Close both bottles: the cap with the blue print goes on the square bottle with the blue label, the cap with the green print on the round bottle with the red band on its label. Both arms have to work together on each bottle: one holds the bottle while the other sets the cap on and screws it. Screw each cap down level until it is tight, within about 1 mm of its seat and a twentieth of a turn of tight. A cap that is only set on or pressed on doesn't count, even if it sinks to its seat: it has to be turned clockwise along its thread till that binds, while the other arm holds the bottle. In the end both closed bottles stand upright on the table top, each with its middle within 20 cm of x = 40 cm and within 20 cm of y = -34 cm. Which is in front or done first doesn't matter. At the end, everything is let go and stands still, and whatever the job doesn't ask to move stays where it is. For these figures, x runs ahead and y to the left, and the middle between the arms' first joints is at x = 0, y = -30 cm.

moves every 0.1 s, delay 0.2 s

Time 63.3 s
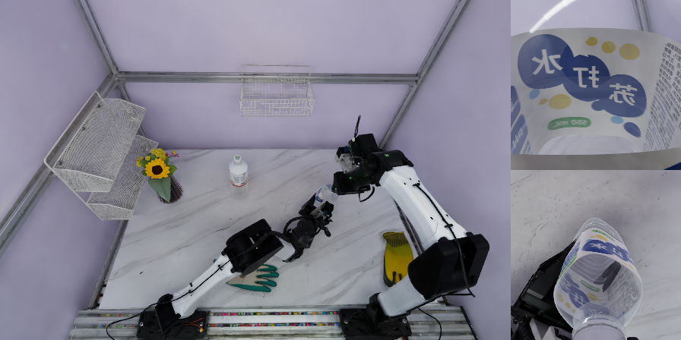C550 R571666369482595526598517507030 L567700383549490587584534457053

R497498501484587534490 L496497501501497499490
R497499501484589535490 L497498501501497499490
R496498501483593536490 L497498501
R497499501483594536490 L498498501
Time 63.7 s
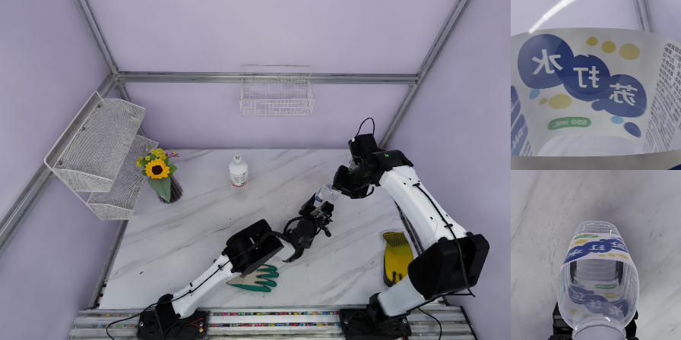C550 R571666370477593529582534453030 L566700383547490588584534459053

R497499501482596537490 L499498501
R498499502482600538490
R498499502485584532490
R499500502488567525490
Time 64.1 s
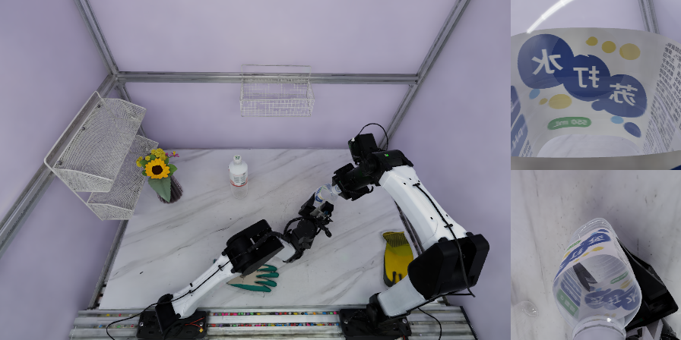C550 R571665371475591533530540413030 L565699383545489588585534460053

R499500502490551519490
R500500502493538514490
R500501502495525509490
R501501502497517505490 L502501501
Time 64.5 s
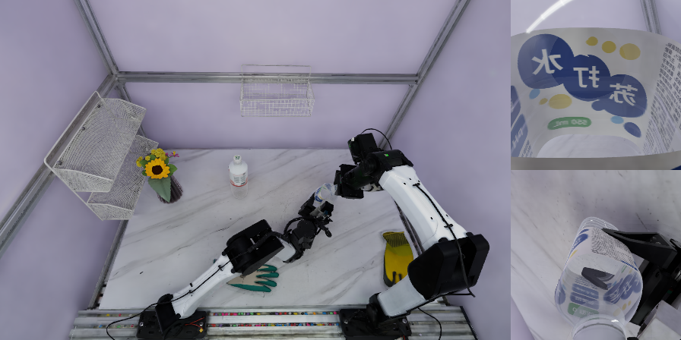C550 R572665372474590536491535407029 L565699383545488589586534461053

R502502502497514504490 L502501500
R502502502497512503490 L502501500
R501502502498512503490 L502501500
R501502501498511503490 L502501500
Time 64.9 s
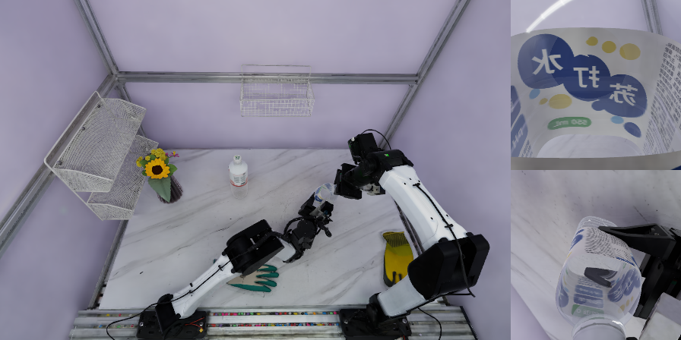C550 R572665372475590537484534407029 L565699383545488589586534461053

R501501501498510503490
R501501501498509503490
R501501501498508503490
R500501501499508503490
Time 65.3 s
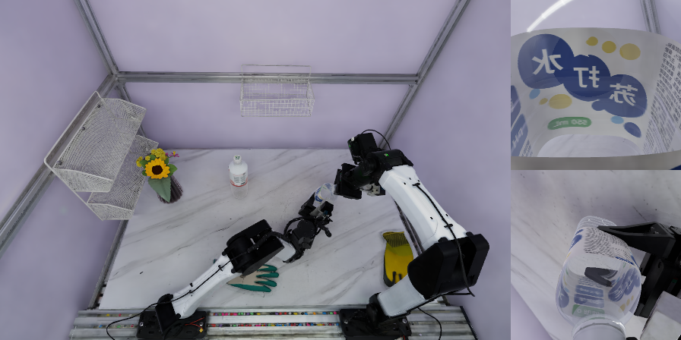C550 R572665372475590537483533407029 L566699383546488588586533460053

R500500501499508503490
R500500501499508503490
R500499500499508503530
R501497500499508503530
R504478492499506502526
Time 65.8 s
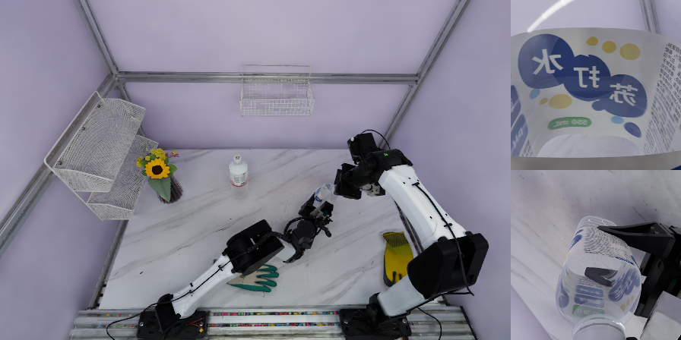C550 R573665372475590537478532408044 L565699383544488589586533461053

R508460484 L503502498500503502490
R507464484 L503503497499504502490
R505481482498495498500 L503503497499503502490
R503500481495494497500 L503503497499503502490
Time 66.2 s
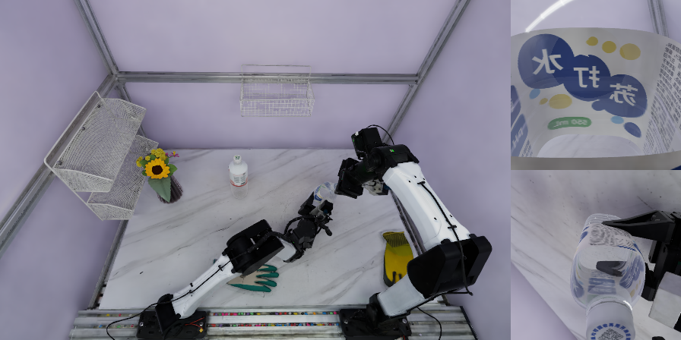C550 R574655373475587542469534411057 L565698383543488590587533463053

R501503484496494497500 L503503497499503501490
R501502487497493497500 L501503498
R501501489498493497500 L501502499
R501500490499493497500
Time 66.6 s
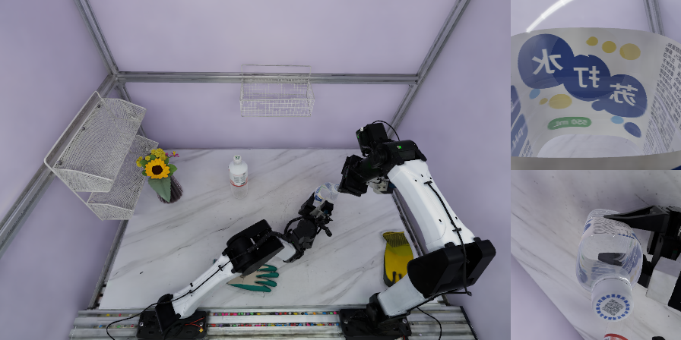C550 R575655371476589539469531410057 L565699383545489589585534461053

R500499493500493497500 L501498500
R500499495501493497500 L500497500
R500499497502493497500 L500497500
R500500499502493497500 L500497501
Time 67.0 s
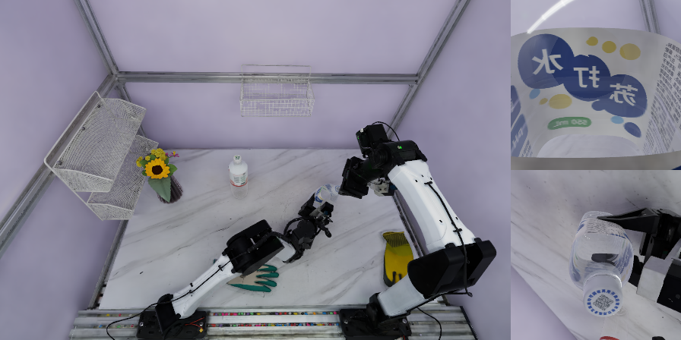C550 R575655369476590537469529410057 L566700383546490588585534460053

R500500501502494497500 L500496501
R500500502502494498500 L499496501
R500500502502494498500 L500496500
R500500502501495498500 L500496500
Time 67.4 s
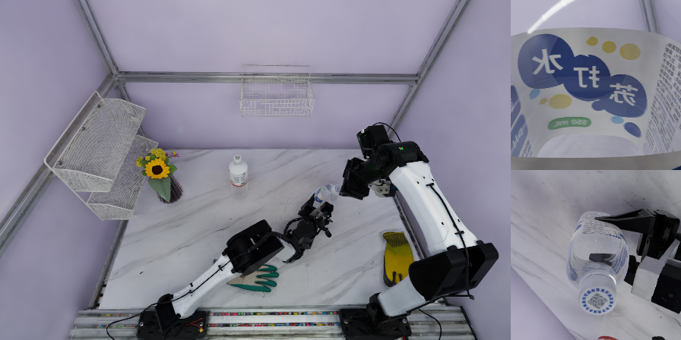C550 R575655368476590537470530409057 L566700383546490588585534460053

R499499502501497499500 L500496500
R500499502 L499496501
R500499502 L500496500
R500499502 L500496500
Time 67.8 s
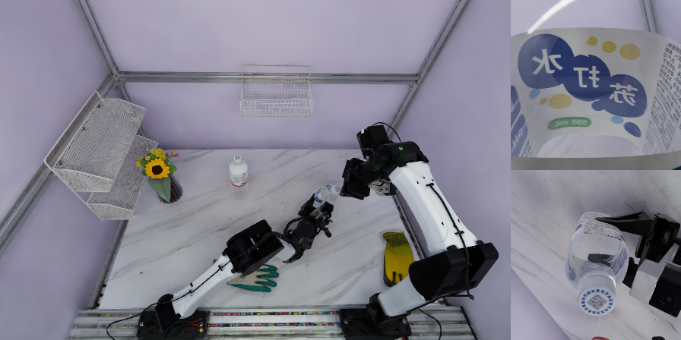C550 R575655368476590537474531408057 L566700383546490588585534460053

R505490495503502501500 L500498501495500497490
R512481489506504501500 L500501502489500494490
R518472481509506501500 L500504502484501492490
R522468476510507502500 L499509502480501491490
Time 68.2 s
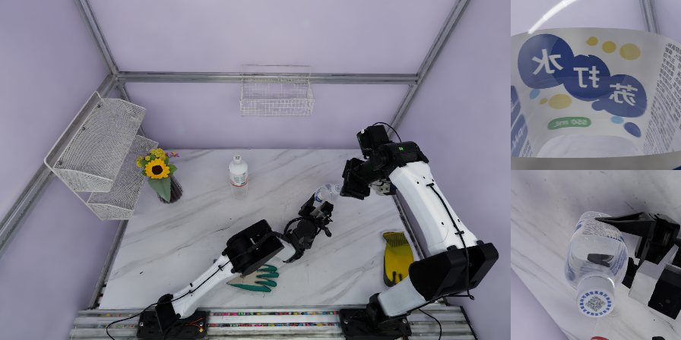C550 R575654368476589538474532409057 L566700383546492588586531458053

R516480481506506501500 L498513502484501494490
R514487483503505501500 L499516501484501495490
R512493485501505500500 L500517501485502496490
R514493485501505500500 L499516500485502496490
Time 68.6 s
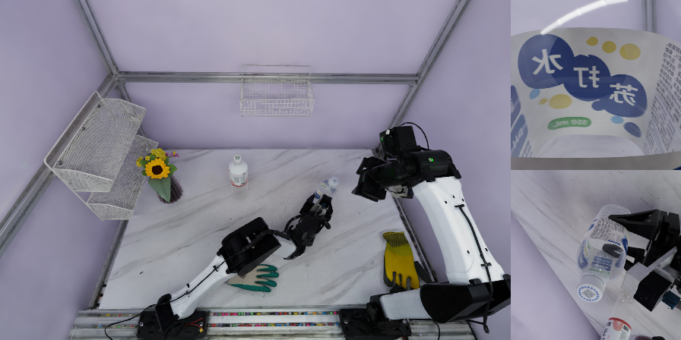C550 R581643361476583551469543415057 L567698383547500588587516454053

R511494487501504500500 L499511500489501497490
R510494487501504500500 L499513501493501498490
R509497489500504500500 L498516502495500500490
R509498490500504500500 L498518502496500501490
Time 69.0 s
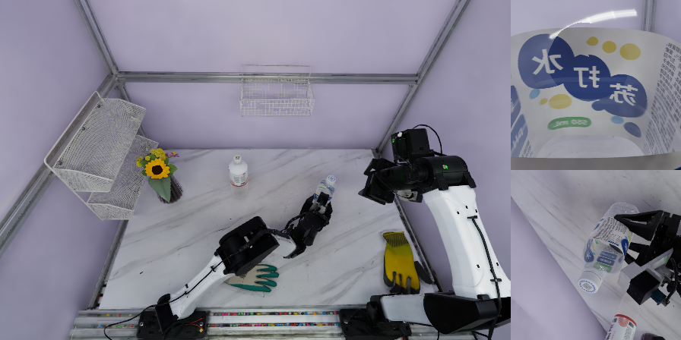C550 R584639358478581555466546418057 L567701382548507588587506452053

R508498490500503500500 L498519502497500501490
R507498491500503500500 L498520502497500501490
R507498492500503500500 L498522502497500501490
R507498492 L498524502497500502490
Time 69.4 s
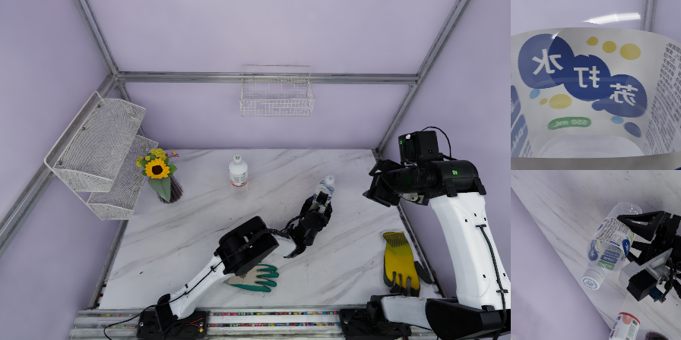C550 R586637355479579557464548420057 L567701382548508587587504452053

R506498493500503500500 L498525502497500502490
R504499494 L498525502498500503490
R503500496 L498525502498500503490
R503501497 L498525502498500503490
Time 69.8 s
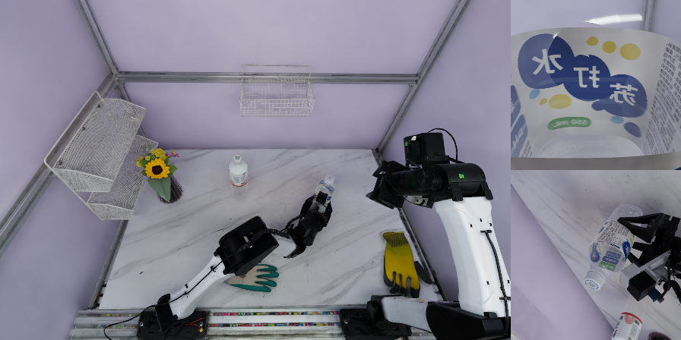C550 R587636354480579558463549421057 L567701382548508587587502452053

R503502498 L498525502498500503490
R503503498 L498525502498500504490
R502502499 L498523502498500503490
R502502499 L498516502
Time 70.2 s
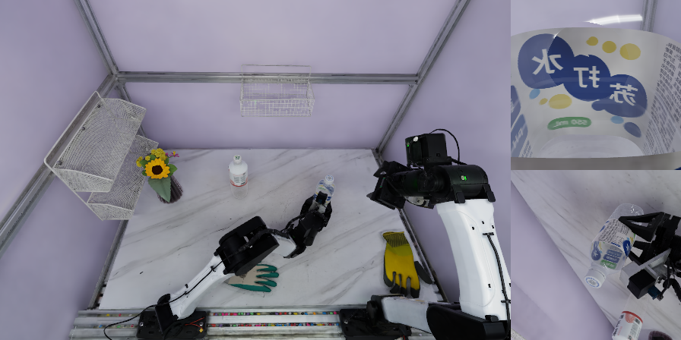C550 R587636353480579558463549421057 L567703382548510587587503452053

R501502499 L500506501
hold
hold
hold
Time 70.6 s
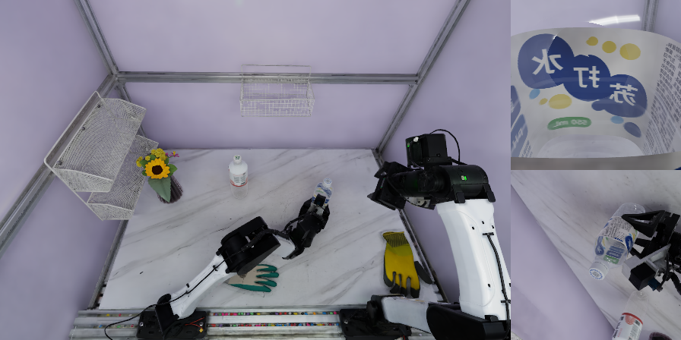C550 R588636353480579558462548421057 L566707382548511587587503452053

L501500500500500500540
L500501500500500500540
L500501500500500500534
hold
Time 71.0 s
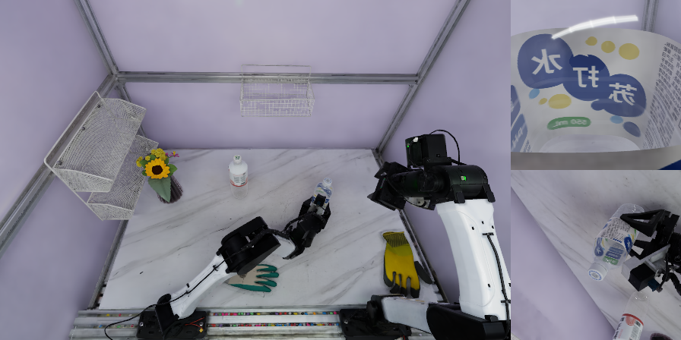C550 R588637353481579558461548421057 L566708382548512587587503452091

hold
L500498500
L500498500
L495497490
L490495480
L483494468
L481485463
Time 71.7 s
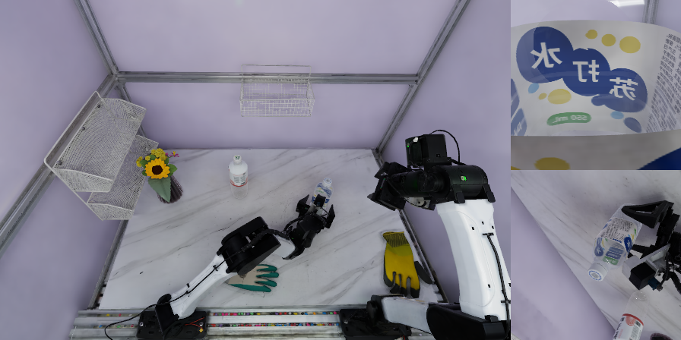C550 R588637353481579558461548421057 L565710381548513587587504452093

L487468466504500495500
L492456472505500492500
L491456479505499492500
L489462482504498494500
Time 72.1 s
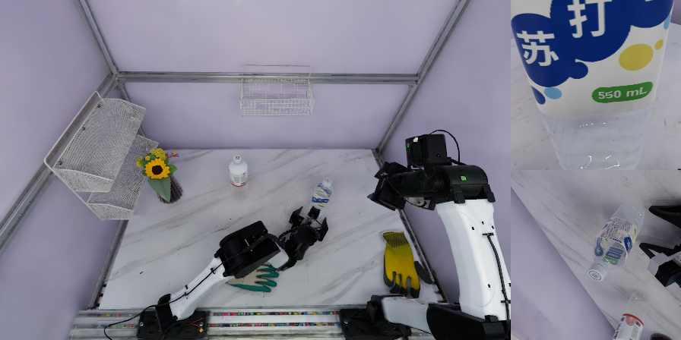C550 R588637353481579558461548421057 L560713371549517586586507450093

L490468484503498495500
L492472485502498496500
L493474486502498496500
L493475488502498496500
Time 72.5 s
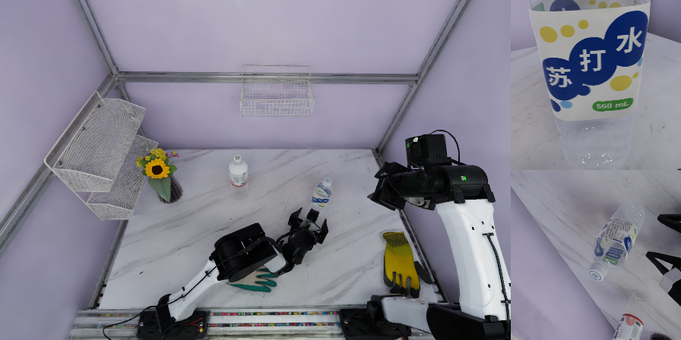C550 R588637353481579558461548421057 L557709366549515586586506450093

L493476488502499496500
L493476488502499496500
L494476489502499496500
L496477491502499495500
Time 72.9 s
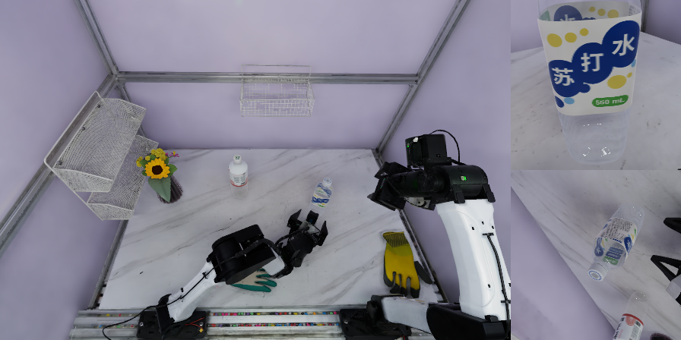C550 R588637353481579558461548421057 L556707364548515586587506450093

L497478493502499495500
L497480494502499496500
L496481495502499496500
L497481495502499496500
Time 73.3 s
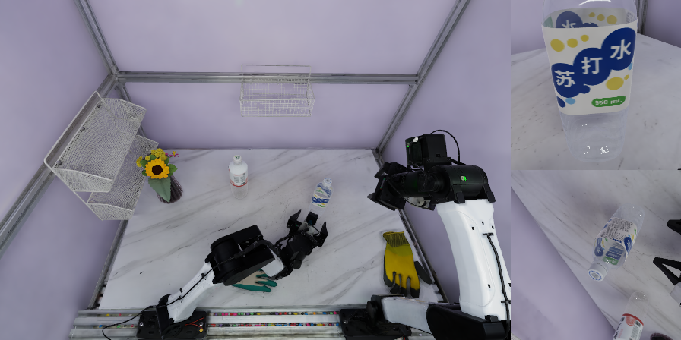C550 R588637353481579558461548421057 L556706363549514586587506450093

L498482496502499496500
L500487497
L499496499
L498503500
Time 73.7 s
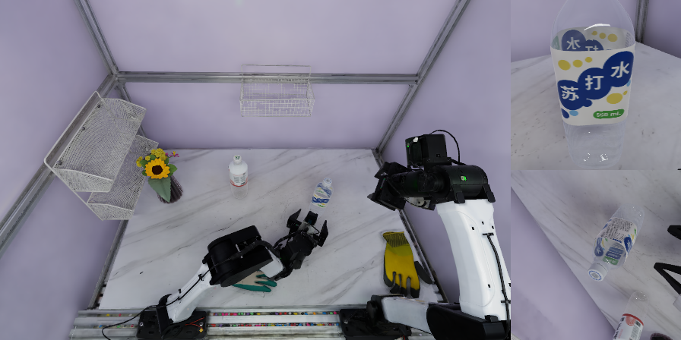C550 R588637353481579558461548421057 L555701362548510587587503451093

L499505500
L500504500
L500503500
L500503500
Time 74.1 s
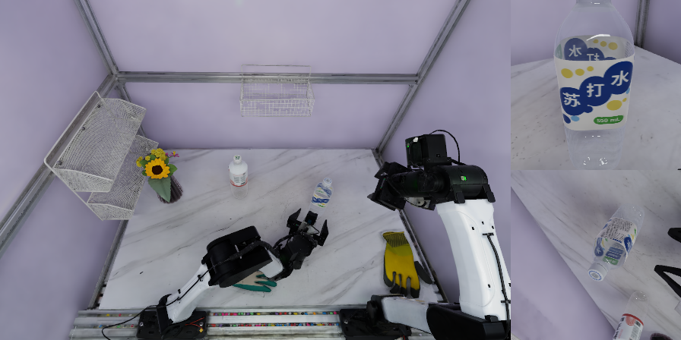C550 R588637353481579558461548421057 L555701362548510587587503451093

L500503500
L500503500
L500502500
L500502500
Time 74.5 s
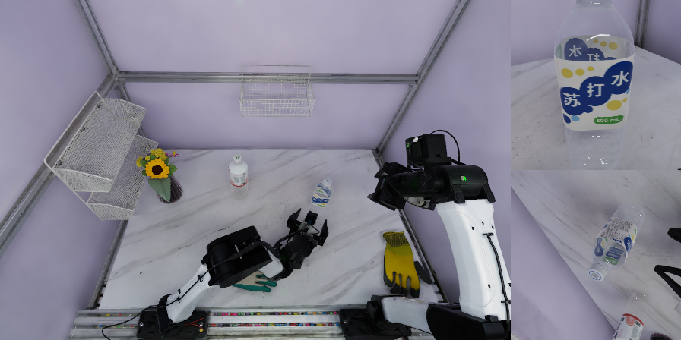C550 R588637353481579558461548421057 L555701362548510587587503451093

L500502500
L500503500
L500502500
L500502500
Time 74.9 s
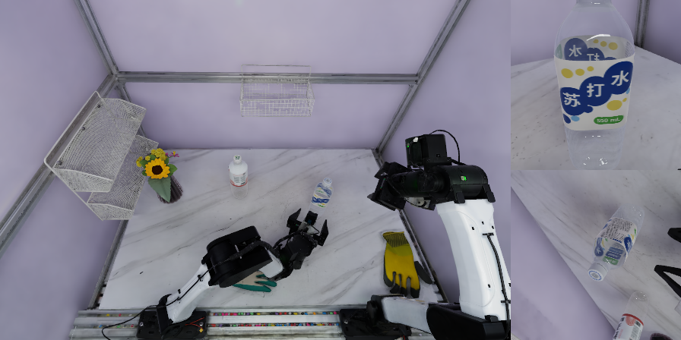C550 R588637353481579558461548421057 L555701362548510587587503451093

L500502500
L500502500
L500502500
L500502500
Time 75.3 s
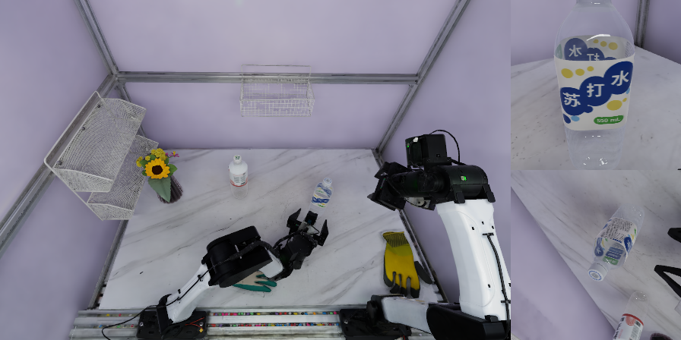C550 R588637353481579558461548421057 L555701362548510587587503451093

L500502500
L500502500
L500502500
done
